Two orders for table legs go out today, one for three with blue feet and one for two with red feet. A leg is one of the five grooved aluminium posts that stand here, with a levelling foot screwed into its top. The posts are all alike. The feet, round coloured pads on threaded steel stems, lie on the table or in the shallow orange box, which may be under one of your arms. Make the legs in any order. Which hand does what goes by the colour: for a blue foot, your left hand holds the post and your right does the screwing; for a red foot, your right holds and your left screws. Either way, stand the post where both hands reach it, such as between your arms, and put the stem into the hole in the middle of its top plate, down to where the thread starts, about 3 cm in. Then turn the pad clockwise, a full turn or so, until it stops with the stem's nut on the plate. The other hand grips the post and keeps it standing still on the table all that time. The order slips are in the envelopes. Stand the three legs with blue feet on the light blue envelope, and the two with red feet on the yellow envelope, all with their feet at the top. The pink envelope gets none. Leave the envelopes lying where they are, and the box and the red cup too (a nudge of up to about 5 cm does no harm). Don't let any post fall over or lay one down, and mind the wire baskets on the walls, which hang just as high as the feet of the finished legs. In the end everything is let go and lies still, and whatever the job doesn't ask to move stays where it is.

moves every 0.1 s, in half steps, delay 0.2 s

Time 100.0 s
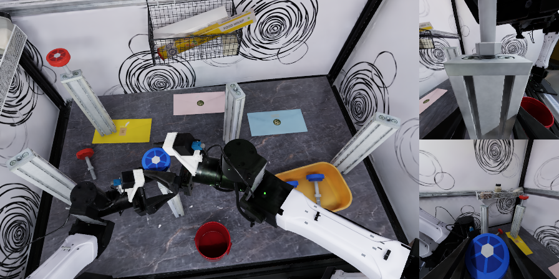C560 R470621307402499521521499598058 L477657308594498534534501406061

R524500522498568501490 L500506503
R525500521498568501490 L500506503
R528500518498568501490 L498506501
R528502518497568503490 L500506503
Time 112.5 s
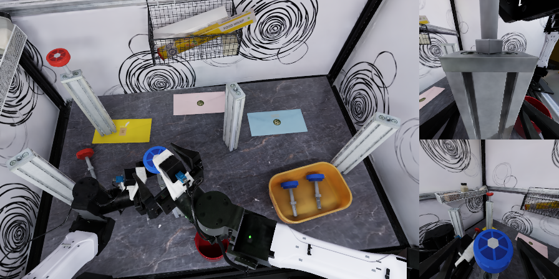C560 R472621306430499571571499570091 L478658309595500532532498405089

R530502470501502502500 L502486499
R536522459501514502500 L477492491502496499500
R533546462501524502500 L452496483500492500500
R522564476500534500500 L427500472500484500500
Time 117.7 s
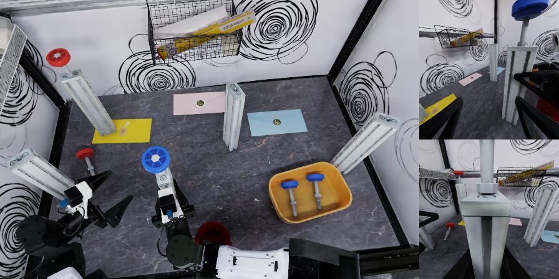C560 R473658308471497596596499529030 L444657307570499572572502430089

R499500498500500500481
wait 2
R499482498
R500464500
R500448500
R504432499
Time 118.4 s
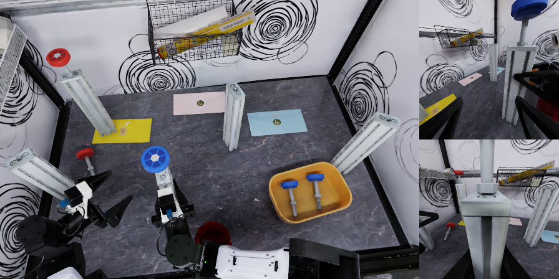C560 R473658308471498596596499529030 L444657307570499572572502430089

R509434498
R514434498502500509490
R516436500503502513490
R516436500504502515490
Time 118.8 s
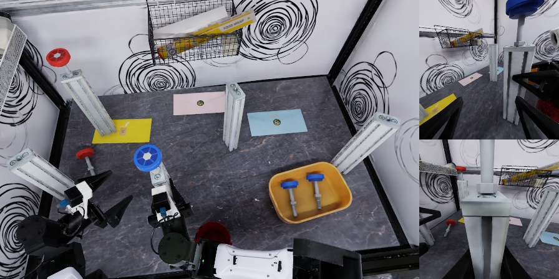C560 R471658308470501595595494530030 L444657307570499572572502430089

R514436498506504516490
R514436498506504516490
R514436498504504517490
R514438501505504519490
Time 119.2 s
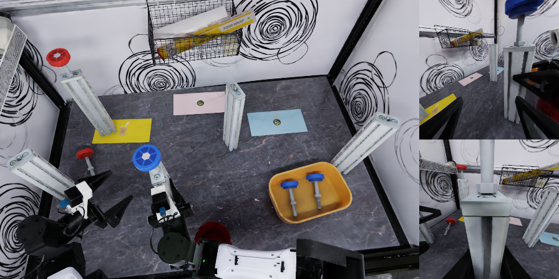C560 R471657308469502595595492531030 L444657307570499572572502430089

R511440501505504522490
R508444501505502525490
R506454500504502523490
R500464500504500520490
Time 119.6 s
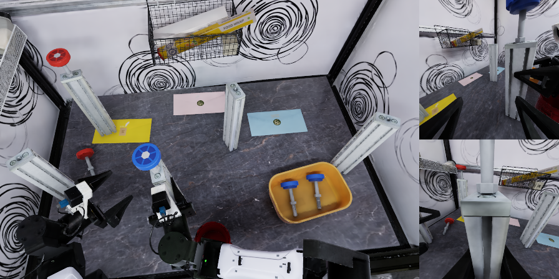C560 R472655308470502595595491530030 L444657307570499572572502430089

R497476500502500514490
R496484501501498510490
R494492500501498507490
R494498500
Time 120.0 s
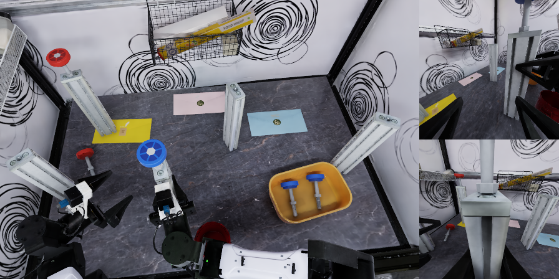C560 R473651308471499596596497529030 L444657307570499572572502430089

R496500498
R494504500
R497506500
R497506500
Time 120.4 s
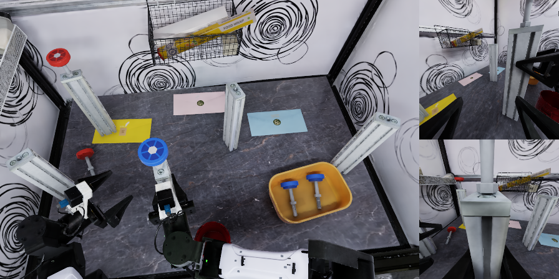C560 R473649308471497596596500529030 L444657307570499572572502430089

R519496510500500497490 L490500503500488500500
R539488522499502496490 L478498508500474500500
R565484534500504497490 L471500512499468498500
R587490542500506497490 L466502515497464497500
R589504543499506496490 L466508518495466497500
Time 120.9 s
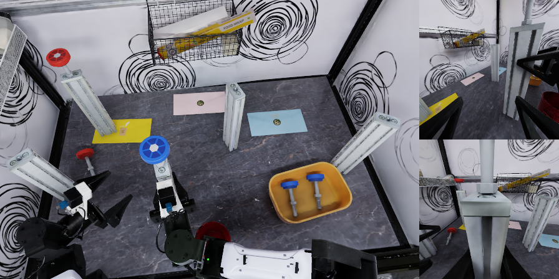C560 R475647309471496596596501529030 L443656307566498575575504434089

R582516541498504491490 L464512520493466495500
R573522538498500491490 L466510518495466497500
R568524534498498491490 L466510515495466497500
R569524536498498491490 L468508514495468497500
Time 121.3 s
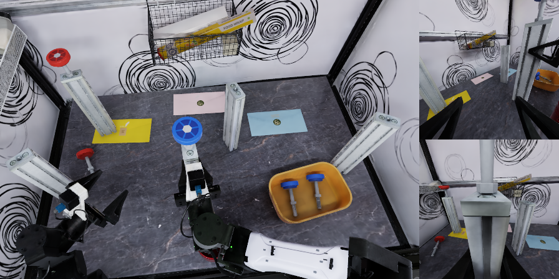C560 R490642317478495597597504522030 L439655308553497585585505447089

R569522539496498493490 L468508514495468497500
R568522537496496493490 L468510514495468497500
R568522537498496494490 L469508513496468498500
R565522537498494494490 L468506514496466498500
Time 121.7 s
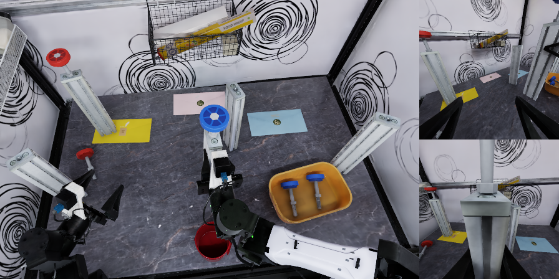C560 R502640323481494598598504519030 L435655310542497591591503459089

R563522538498494494490 L466506513496466498500
R562522539498494494490 L465508511496466498500
R560520541499494496490 L462504511497464500500
R558518540500494497490 L464504510497466500500
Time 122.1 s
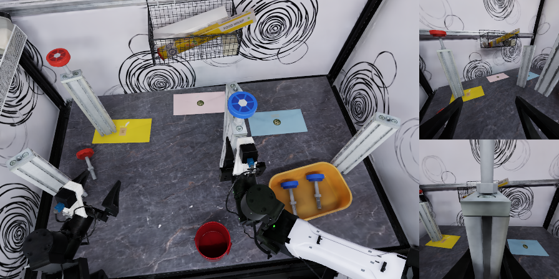C560 R515639331484493598599504516030 L432655311529497596596502471089

R554516543502494499490 L462504508498464501500
R551512546502494499490 L461500507498464501500
R551508546503492500490 L461500504500464500500
R550504550504492499490 L460500502500464500500
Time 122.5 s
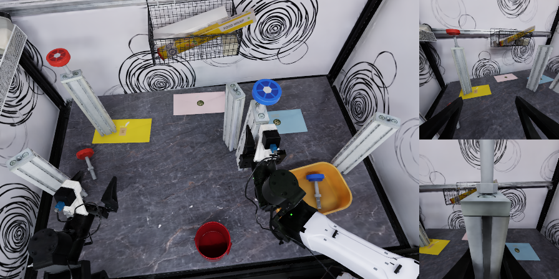C560 R529638340488491599599503513030 L428656313513498599599500487089

R548500554506492500490 L459498501500464500500
R543498555506494500490 L460500499500464500500
R537494563507494502490 L459500498498464501500
R531492571507492502490 L459500495500464500500
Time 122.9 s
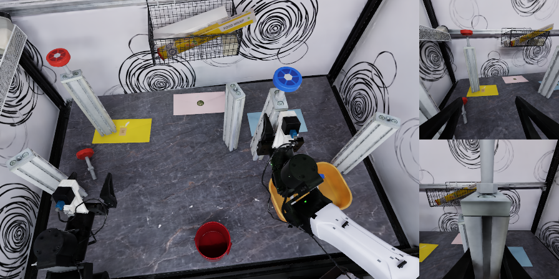C560 R541638349490491599599502510030 L424656313498498600600500502089

R529484575510492502490 L458500494500464500500
R529476575513494503490 L460498492501464502500
R530472576514494504490 L460498489501464502500
R529470575514494504490 L460500489501466502500
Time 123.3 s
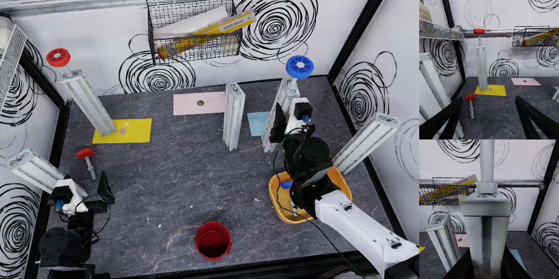C560 R550640359491494599600500509030 L419656313483498599599499517089

R529470578514496504490 L459498485501464502500
R528470581515498503490 L457498484501464502500
R528472581515498503490 L460496484501466502500
R527474582515498503490 L456496479503464500500
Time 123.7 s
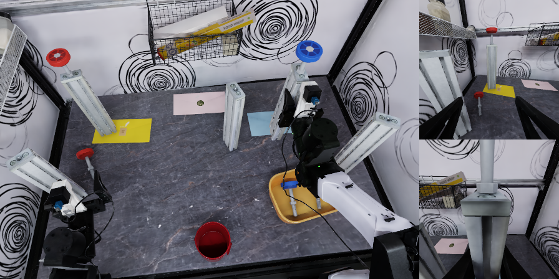C560 R557639371492494599600500508030 L415657311469499595595499531089

R530476582515498503490 L455498475503464500500
R525474573515498503490 L461498475503468500500
R518482571515498503490 L454498470503464500500
R512490571518498503490 L449496464504462502500
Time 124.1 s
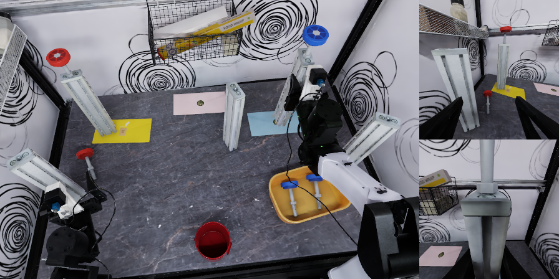C560 R562639383493492599600499507030 L410657309456499590590499544089

R504512557517496501490 L446496464504462502500
R500530537515496503490 L446494467504462502500
R499534517513498503490 L452492480504470502500
R499524508515498503490 L458494491504478502500
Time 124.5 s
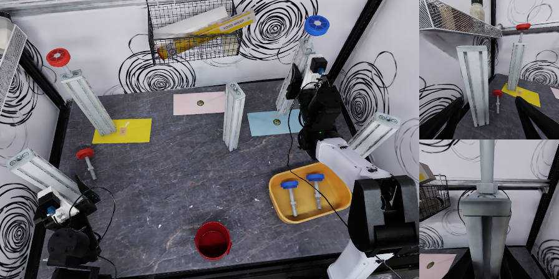C560 R565641395493491599600499507030 L402658305440499580580499560089

R501514502517500504490 L473494496501488502500
R500510497517500504490 L489492499504494502500
R500520497513498503490 L498488501
R499532498507498502490 L500490500
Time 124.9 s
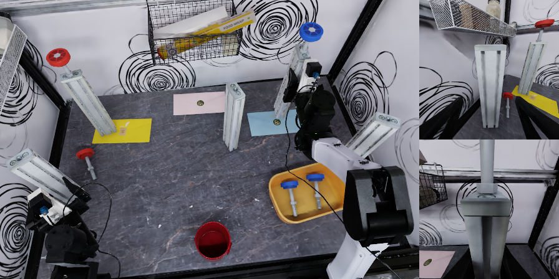C560 R565647397493492599600499507030 L396659303431500572572499569089

R498546501501498502490 L500494500
R498552501497498500490 L500496500
R499550498496498501490
R499540498
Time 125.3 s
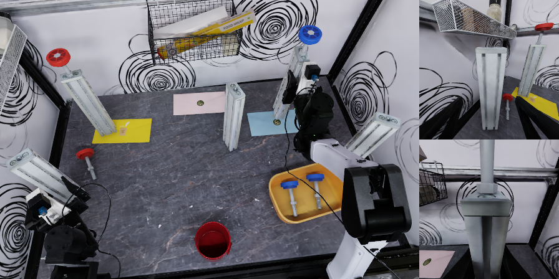C560 R565650397492492599600499508030 L396658303430498572572498569089

R499538498498498501490
R499540498497498500490
R499546498496498501490
R500550500493498501490
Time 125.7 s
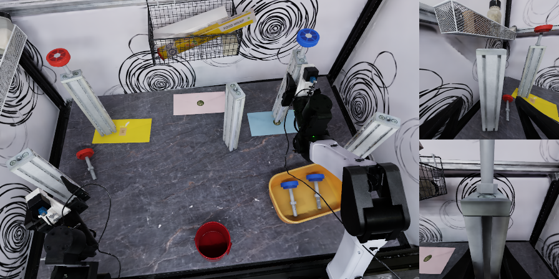C560 R564652397492494599600499508030 L396657303430497572572498570089

R500554500492498499490
R500552500493498501490
R500546500
R502542499
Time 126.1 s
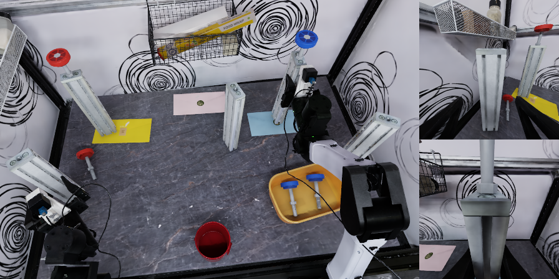C560 R564654397491496599600499509030 L396657303430497572572498570089

R502536499
R502534499
R502532499
R502528499
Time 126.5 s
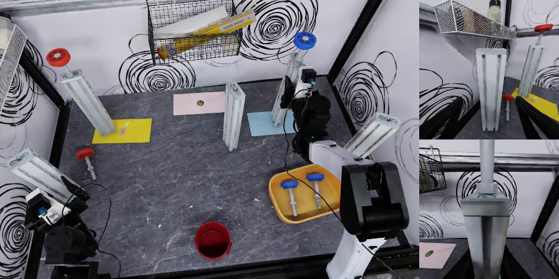C560 R564655397490497600600499510030 L396657303430497572572498570089

R502518499
R503518500
R501520502
R501520502
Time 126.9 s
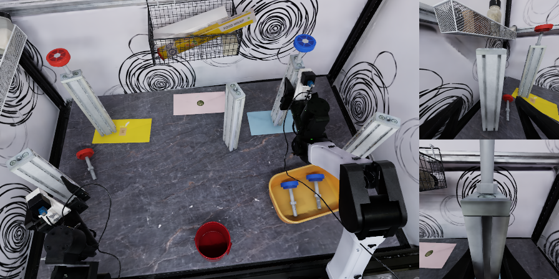C560 R564657397490496599600499510030 L396657303430497572572498570089

R500518500494502500490
R500518500493502498490
R500518500493502498490
R500522500493500498490
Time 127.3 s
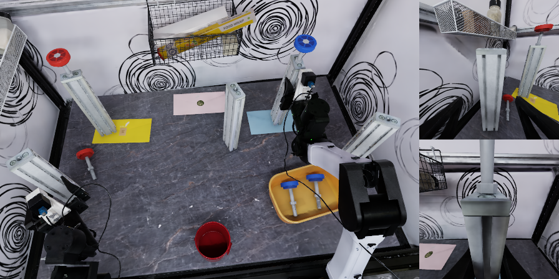C560 R564657397490494599600500510030 L396657303430497572572498570089

R500524500493500498490
R500524500493500498530
R500524500493500498530
R501528502490502498523
R501556504479502497500
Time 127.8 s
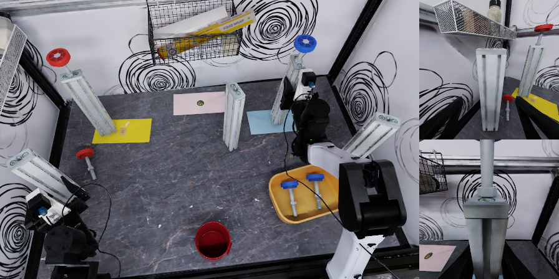C560 R564654397490490599600500510047 L396657303430497572572498570089

R500566506473502496500
R500568506473500496500
R500566506473500496500
R500562506476500497500
